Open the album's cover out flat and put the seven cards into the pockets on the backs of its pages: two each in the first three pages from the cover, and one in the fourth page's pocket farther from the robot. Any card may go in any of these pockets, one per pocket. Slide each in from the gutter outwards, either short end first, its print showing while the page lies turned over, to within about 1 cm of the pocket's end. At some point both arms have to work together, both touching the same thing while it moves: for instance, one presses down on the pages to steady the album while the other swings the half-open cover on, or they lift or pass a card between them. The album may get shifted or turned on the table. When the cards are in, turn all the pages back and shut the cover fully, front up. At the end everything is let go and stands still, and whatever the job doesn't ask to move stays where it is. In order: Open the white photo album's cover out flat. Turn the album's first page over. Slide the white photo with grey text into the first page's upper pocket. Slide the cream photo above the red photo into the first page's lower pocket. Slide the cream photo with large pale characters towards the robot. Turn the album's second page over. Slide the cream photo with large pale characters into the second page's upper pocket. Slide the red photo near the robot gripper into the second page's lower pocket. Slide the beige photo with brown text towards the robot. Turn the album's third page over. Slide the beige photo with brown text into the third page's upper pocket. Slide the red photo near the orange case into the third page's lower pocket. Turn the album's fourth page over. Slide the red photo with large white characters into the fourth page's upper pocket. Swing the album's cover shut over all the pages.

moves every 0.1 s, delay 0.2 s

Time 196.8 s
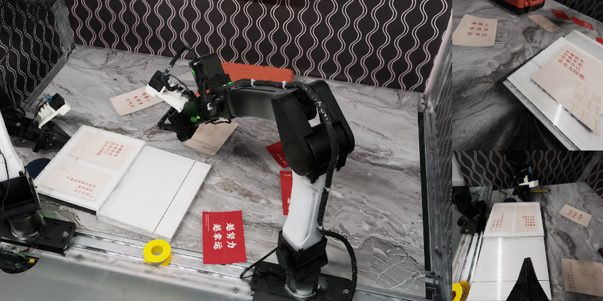C544 R460688468424559527535501594000 L397728496581557517534480408000

hold
R505503498
R510506496
R521515492499500499500
R529522486499500498500
R535525485500499498500
R533522485
R528520487503497501500
R526523487503497501500
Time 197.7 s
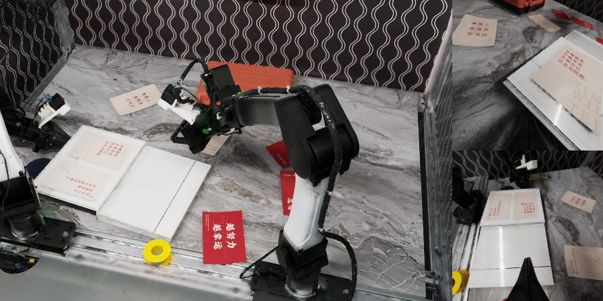C544 R470698465428564526537504593000 L397728496581557517534480408000

R524524487503497501500
R524525488504496501500
R523527488504496501500
R521529489505496501500
R519529489504496502500
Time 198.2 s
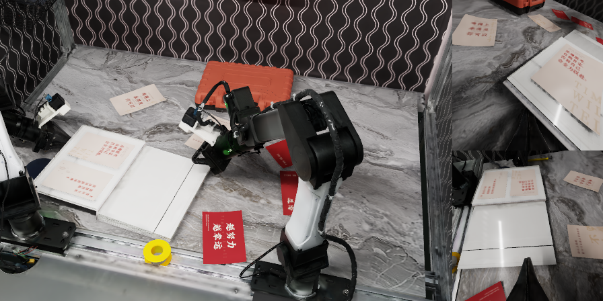C544 R481711461430567525538504592000 L397728496581557517534480408000

R514530491503496502500
R510526493503496502500
R506521494503497502500
R505515495503497502500
R502512496503497503500
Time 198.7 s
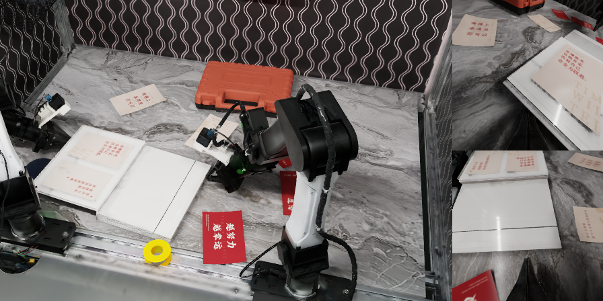C544 R487722458431568525537503593000 L397728496581557517534480408000

R499511496502498503500
R498511495501498503500
R498509494500498502500
R497508495
R496508495
